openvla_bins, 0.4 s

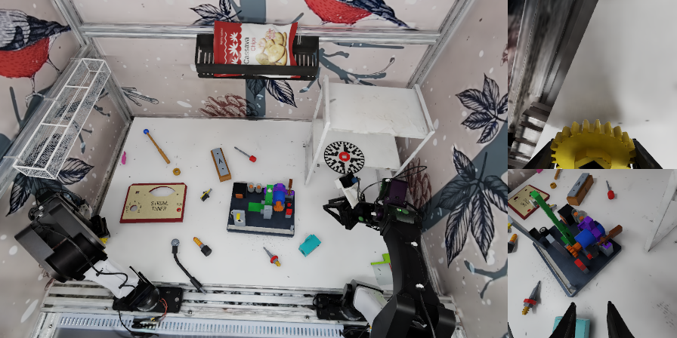R 229 111 833, -66 -8 74, 70 -43 57, 27. L -521 234 921, 1 54 84, 90 -37 23, 63. Camera 932, 0 -54 -84

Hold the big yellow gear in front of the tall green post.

128 128 128 128 128 128 77 128 127 128 128 128 128 58
